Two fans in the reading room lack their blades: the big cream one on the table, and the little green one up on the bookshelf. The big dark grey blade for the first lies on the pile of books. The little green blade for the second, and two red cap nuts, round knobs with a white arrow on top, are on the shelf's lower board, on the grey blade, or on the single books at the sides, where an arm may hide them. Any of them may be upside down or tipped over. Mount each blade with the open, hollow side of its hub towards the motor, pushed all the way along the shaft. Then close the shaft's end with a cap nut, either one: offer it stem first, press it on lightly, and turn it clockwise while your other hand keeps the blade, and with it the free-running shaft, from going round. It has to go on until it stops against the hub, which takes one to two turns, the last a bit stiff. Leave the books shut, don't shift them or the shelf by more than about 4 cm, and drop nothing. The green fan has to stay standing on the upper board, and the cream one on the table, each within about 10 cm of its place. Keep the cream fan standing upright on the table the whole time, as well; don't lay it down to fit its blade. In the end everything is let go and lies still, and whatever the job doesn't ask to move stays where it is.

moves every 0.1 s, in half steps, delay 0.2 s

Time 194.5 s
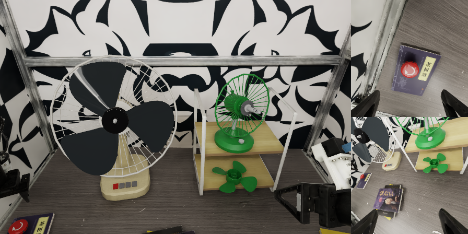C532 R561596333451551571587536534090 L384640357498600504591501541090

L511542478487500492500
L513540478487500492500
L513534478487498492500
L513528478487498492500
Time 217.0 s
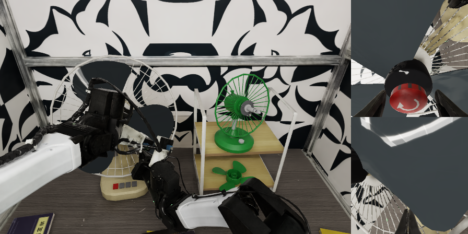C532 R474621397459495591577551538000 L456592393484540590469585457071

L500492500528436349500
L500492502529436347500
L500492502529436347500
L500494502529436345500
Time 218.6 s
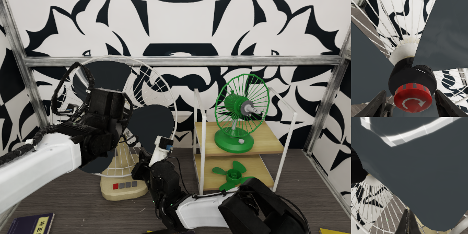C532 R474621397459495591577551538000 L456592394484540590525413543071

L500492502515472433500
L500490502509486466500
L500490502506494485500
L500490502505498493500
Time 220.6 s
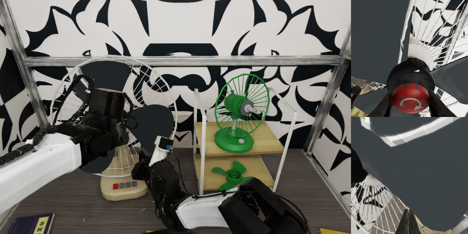C532 R474621397459495591577551538000 L456591394484539591483408536049

L500498500477556640500
L500498500474560650500
L500498500473562655500
L500498500473562656500
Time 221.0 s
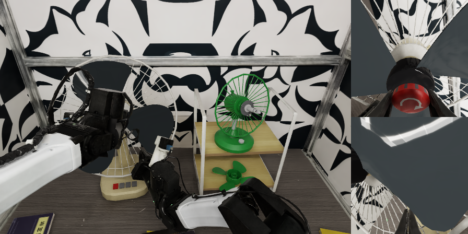C532 R474621397459495591577551538000 L456591394484539591541419542049

L500500502474564658500
L500500502474564658500
L500500502474564658500
L500500502474564658500
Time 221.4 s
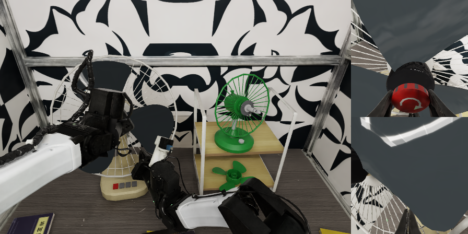C532 R474621397459495591577551538000 L457591394484539591593476526049

L500500502474564658500
L500500502474564658500
L500500502473562656500
L500500502473562656500
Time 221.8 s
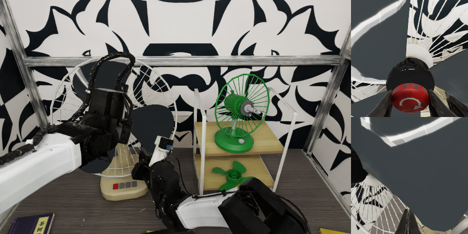C532 R474621397459495591577551538000 L456591394484539591581557489049

L500500502473562656500
L500500502473564656500
L500500500473562656500
L500500500474560650500
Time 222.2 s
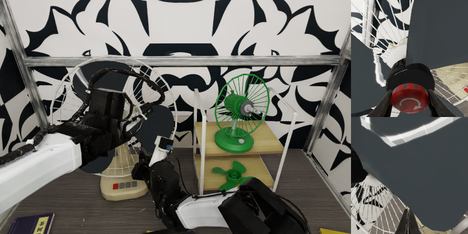C532 R474621397459495591577551538000 L456591394484539591525590465049

L500500500475556642500
L500500500482540600500
L500500500488524561500
L500500500495512529500
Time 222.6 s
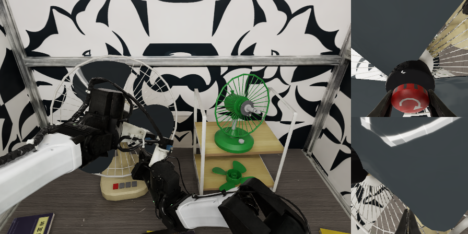C532 R474621397459495591577551538000 L456591394484539591450576459049

L500500500496506515500
L500500500499502506500
hold
hold
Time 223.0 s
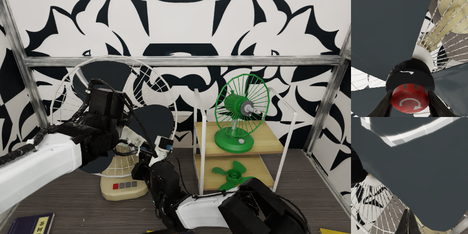C532 R474621397459495591577551538000 L456591394484539591442570460049

hold
L500498498500498498521
L501496496500498498521
L501498496501496492514
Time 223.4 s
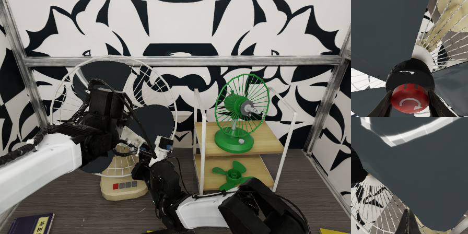C532 R474621397459495591577551538000 L456591394484539591441570460055

L501498496502494488500
L503496495509478446500
L503498495515464406500
L504498497522450375500
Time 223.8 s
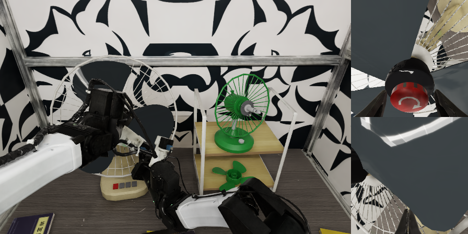C532 R474621397459495591577551538000 L456591394483539591446573459069

L504498497523444358500
L504498497526440350500
L504496497527440345500
L504496497527438344500
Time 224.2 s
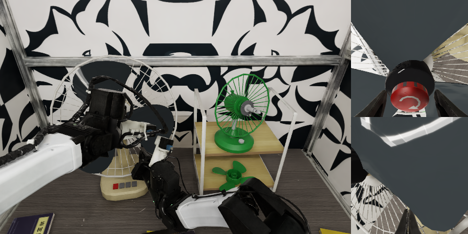C532 R474621397459495591577551538000 L456592394483539590507592461069

L504496497528438341500
L504496497528438341500
L504496497528438341500
L504496497529438343500
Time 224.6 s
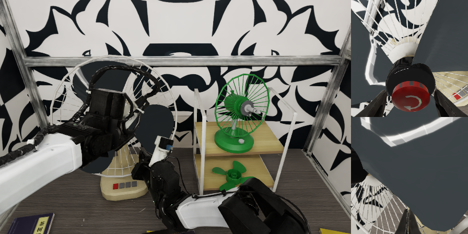C532 R474621397459495591577551538000 L456592394483539590575565486069

L504496497527438344500
L504494499529438343500
L504494499529438343500
L504494499527438344500
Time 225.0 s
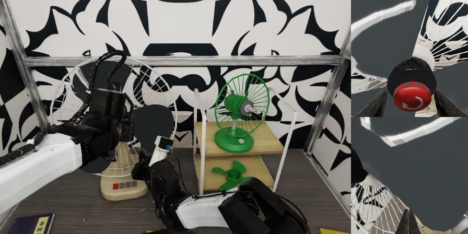C532 R474621397459495591577551538000 L456592394483539590598499519069

L504494499527438344500
L504494499527438344500
L504494499527438345500
L504494499527440345500
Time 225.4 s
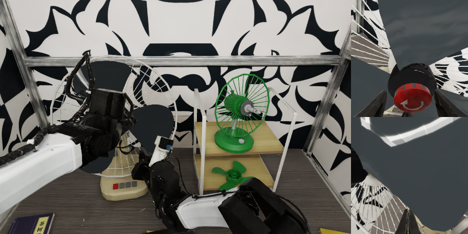C532 R474621397459495591577551538000 L456592394483539591562433541069

L504494499527440345500
L504494499520456387500
L504494499513474429500
L504494499506486463500
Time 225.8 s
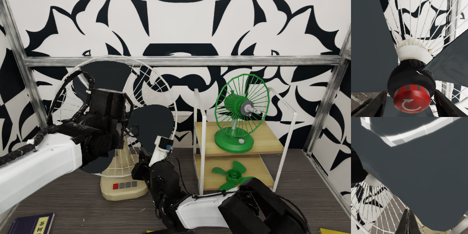C532 R474621397459495591577551538000 L456592394483539591492408538069

L504494499503494479500
L504494499502498488500
L504494499501500494500
L504494499
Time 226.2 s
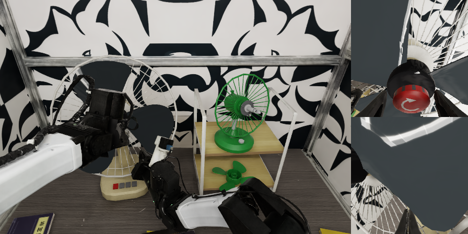C532 R474621397459495591577551538000 L456592394483539591476409535069

L504494499
L504494499
L504494499
L502494500
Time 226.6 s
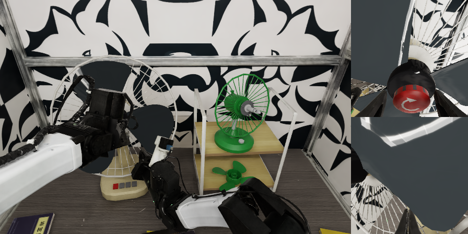C532 R474621397459495591577551538000 L456591394483539590474410534069

hold
hold
hold
hold
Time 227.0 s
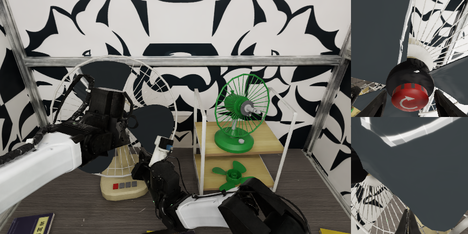C532 R474621397459495591577551538000 L456591394484539591474410535069

L500500498500500500474
L502500498500500500474
L502500498500500500485
L500500498500500500495
L500500500493518544495
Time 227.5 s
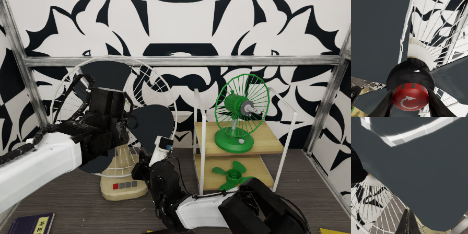C532 R474621397459495591577551538000 L457591394484539591474410535049

L500500500486534587495
L500500500479550621505
L500500500477556640500
L500500502476560650500
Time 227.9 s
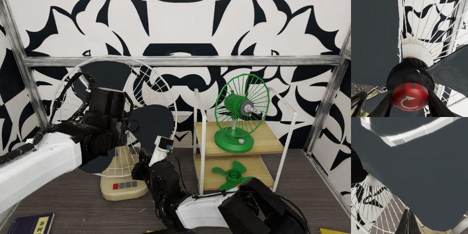C532 R474621397459495591577551538000 L456591394484539591505409541049

L500500502475562654500
L500500502473564656500
L500500502474564658500
L500500502474564658500
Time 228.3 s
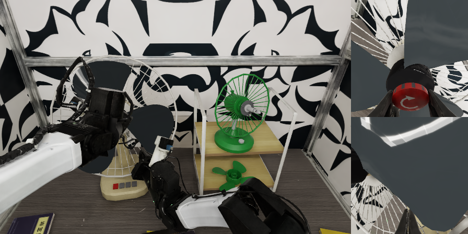C532 R474621397459495591577551538000 L457591394484540590573443538049

L500500502474564660500
L500500502474564660500
L498500502474564660500
L500500502474564658500
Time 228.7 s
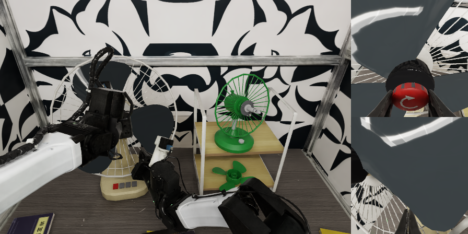C532 R474621397459495591577551538000 L457591394484540590598514511049

L498500502475564658500
L498500502475562658500
L498500502475562658500
L498500502475562656500
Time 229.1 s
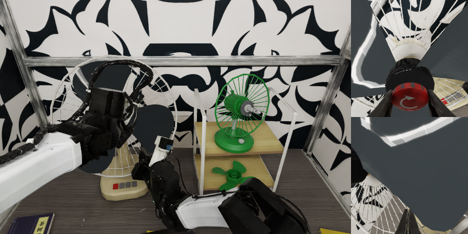C532 R474621397459495591577551538000 L456592394484540590560576477049

L498500502475562656500
L498500502476560648500
L498500502479556641500
L498500502484540600500
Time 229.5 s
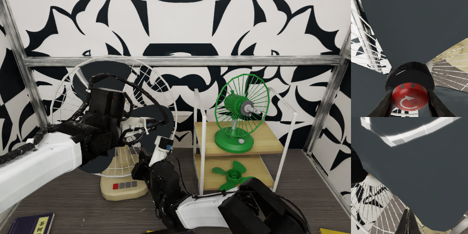C532 R474621397459495591577551538000 L456592394484540590485589458049

L498500502492524560500
L500500502497510529500
L500500502498504514500
L498500502501500506500
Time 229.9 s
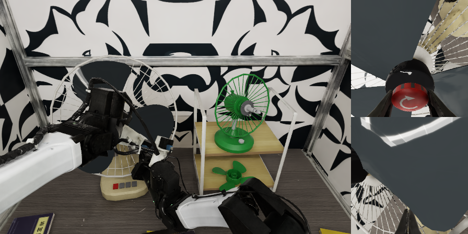C532 R474621397459495591577551538000 L456592394484540590444572459049

hold
hold
hold
L500498500502498500521
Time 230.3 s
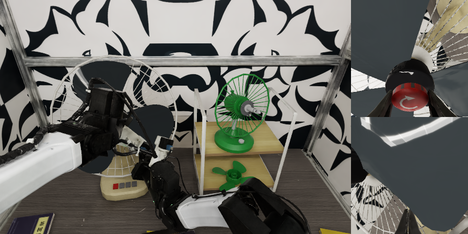C532 R474621397459495591577551538000 L456592394484540590442570459049

L500496500502498500521
L498496500503496493514
L496496501504492487500
L494496501511474445500
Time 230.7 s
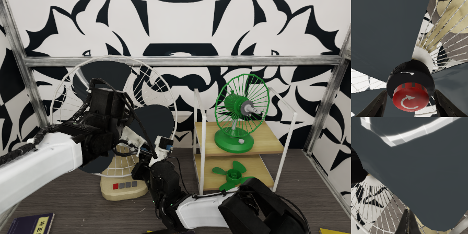C532 R474621397459495591577551538000 L457592394485540590441570459068

L494496501517458404500
L494496501523446372500
L496496501527438356500
L494494501527436347500
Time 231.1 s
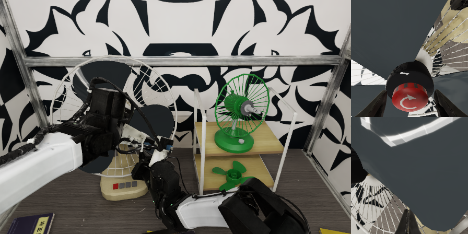C532 R474621397459495591577551538000 L457592394485540590470585457069

L496494501529434343500
L494494501529432343500
L496494501528432341500
L496494503528432341500
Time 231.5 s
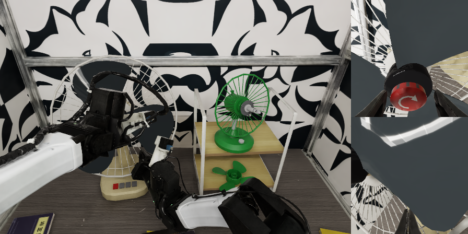C532 R474621397459495591577551538000 L457592394485540590551581472069

L496494503530432341500
L496494503530432341500
L496494503530432341500
L494494503530432341500
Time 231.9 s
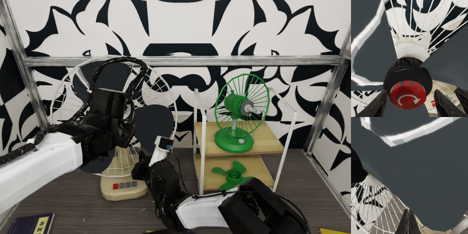C532 R474621397459495591577551538000 L457592394485541590594535500069

L494494503530432341500
L494494503530432341500
L494492503528432341500
L494492503529432343500
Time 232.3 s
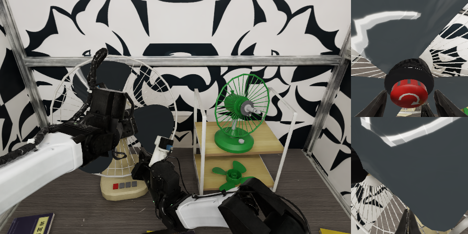C532 R474621397459495591577551538000 L457592394485540590583455534069

L494492503529432343500
L494494503529432343500
L494496503529434343500
L494496503522450387500
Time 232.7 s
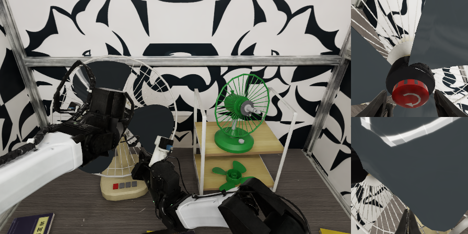C532 R474621397459495591577551538000 L457592394485540590528414543069

L494496503515468429500
L494496503510482462500
L494496503507488479500
L494496503504492487500
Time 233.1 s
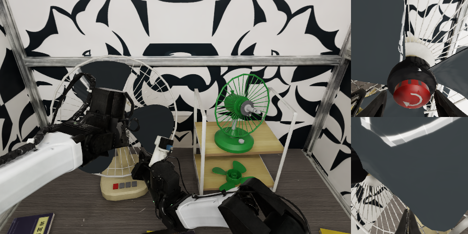C532 R474621397459495591577551538000 L457592394485540590481409537069

L494496503505494491500
L494496503503496495500
L494496503
L494498501
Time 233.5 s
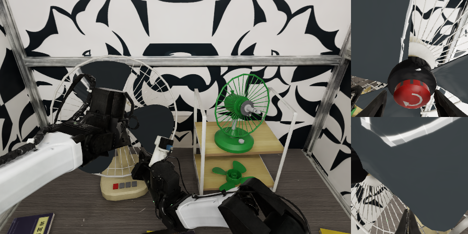C532 R474621397459495591577551538000 L457591394485540590475410536069

L494498501
hold
hold
hold
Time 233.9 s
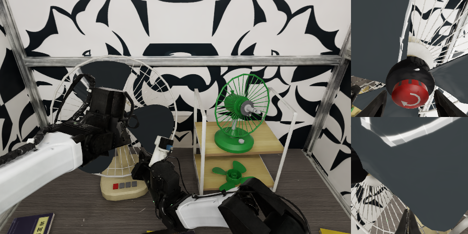C532 R474621397459495591577551538000 L457591394485539591474410534069

hold
L500504498500500502474
L498504498500500502474
L498506498498500502486
L498502500500500500495
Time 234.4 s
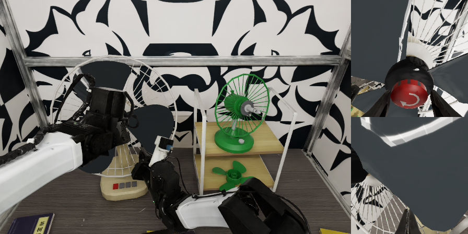C532 R474621397459495591577551538000 L457591394484539591475410534049

L498502500493518544495
L498504500484534586495
L498504500478550621505
L498502502475556640500
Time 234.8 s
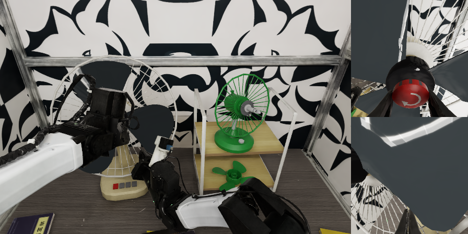C532 R474621397459495591577551538000 L457591394485539591497408539049

L498502502474560650500
L498502502473562655500
L499500504474564658500
R507500505 L499498504474566660500
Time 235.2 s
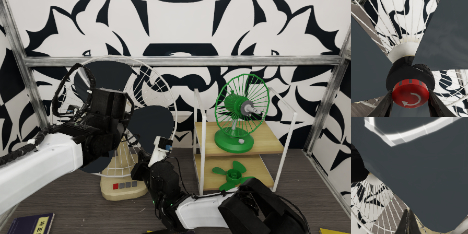C532 R472621396457495590576551540000 L457592394484540591564435540049

R514498510 L500500500500500500500
R525494516502508502500 L500500500500500500500
R532494521502510502500 L500500500502494486500
R513498508
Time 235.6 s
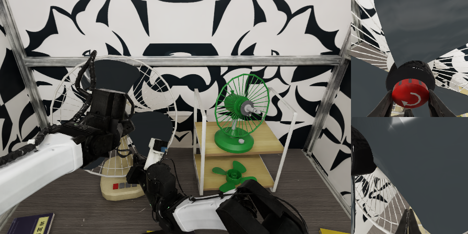C532 R472622395456496590576551540000 L457592394484540590582454534049

R509500505
R509500505
R509500505 L500500500494514536500
R509500505 L500500500489528567500
R509500505 L500500500483538594500
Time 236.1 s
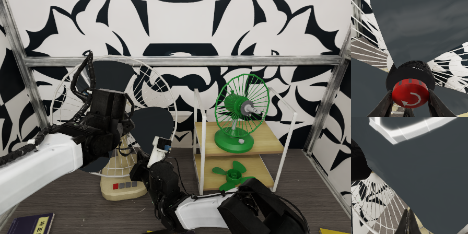C532 R472621396456495590576551540000 L457592394484540590583455534049

R509500505 L500500500500500500500
R511498506 L500500500500500500500
R511498506 L500500500502496489500
hold
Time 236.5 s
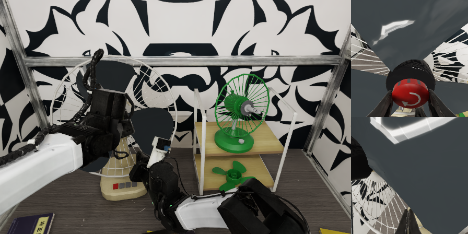C532 R473621396457494590576551540000 L457592394484540590591470529049

hold
R503504495 L500500500500500502520
R504504489 L500500500500500502520
R501504480 L500500500500500500514
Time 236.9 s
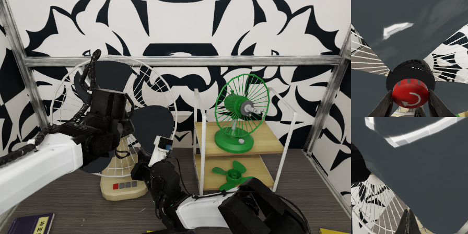C532 R476621398461495592578551536000 L457592394484540590591471529061

R475498460500488498500
R463486435502482500500 L506490473
R462472417505478503500 L511478445
R458460418507478505500 L508476440
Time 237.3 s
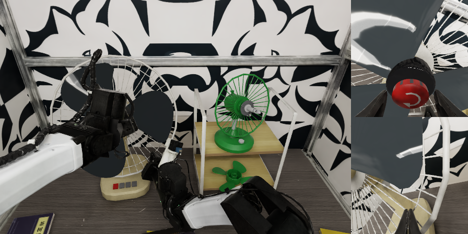C532 R483627399468499595582550529000 L457592394484540590591472529068

R471444412509476507500 L521494442497506507500
R484442405507476505500 L524526449491510518500
R487448409507476503500 L524550462486512523500
R496436430504476501500 L528556471486514527500
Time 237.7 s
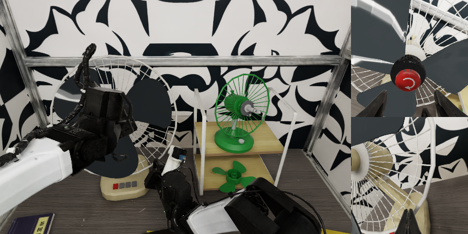C532 R488628391467500594582549528000 L459587384485537592592472526068

R506430448504474497500 L527548477490516528500
R521434458499472492500 L527544477495516529500
R509448466499472492500 L522528484498512523500
R506464464494472489500 L524528486500512522500
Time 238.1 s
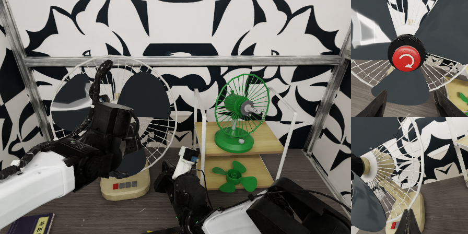C532 R499617386468499595582550528000 L463597379487542590598489519068

R503480459489468486500 L524530488500514522500
R511488454487466482500 L528540483498516527500
R497486456489466486500 L524532486497514521500
R503480459490468487500 L524530488500512522500
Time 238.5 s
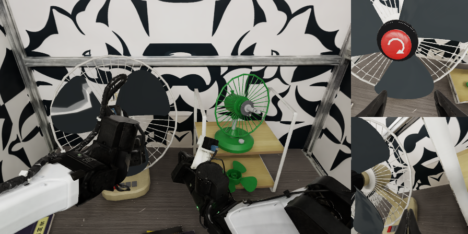C532 R508613385467502595583548528000 L466602377489541590599500512068

R503484457488468486500 L526532488502512524500
R513488453485466482500 L530542483500514526500
R499490458488468486500 L526536486500512522500
R501490457489470486500 L527534491502512522500
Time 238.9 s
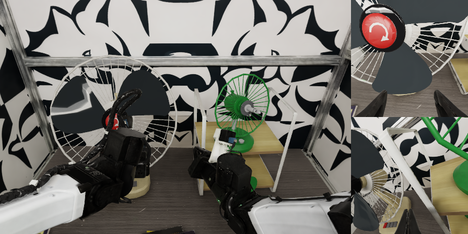C532 R522606384467505594585545527000 L470608374491541591599513504068

R502498453487470484500 L531536493502510524500
R514500451485470482500 L537550490503512528500
R503496455488470486500 L531548493500510524500
R503494455488472486500 L534556496499508529500
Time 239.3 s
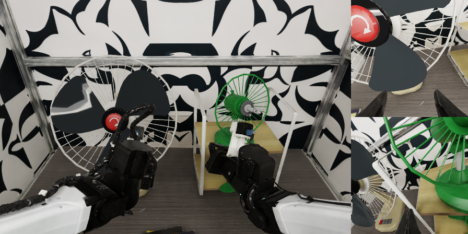C532 R531603383467509594587542526000 L474610372493538592597523499068

R502500453485472484500 L538556500501508530500
R514502451485474482500 L548562498501510532500
R503504455488474486500 L538558498500508526500
R504506453487476484500 L541552501500508526500
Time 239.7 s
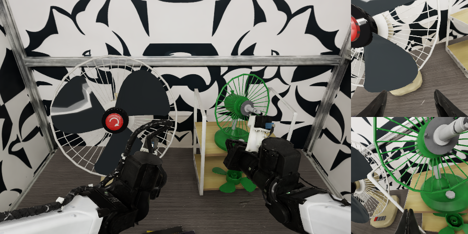C532 R544596380471513595590537523000 L480617370493536593593537493068

R506512452485478482500 L547546504503508528500
R518512448484480478500 L561550504503510532500
R505510455487480482500 L551544504502508526500
R504514453487480480500 L556534509504508526500
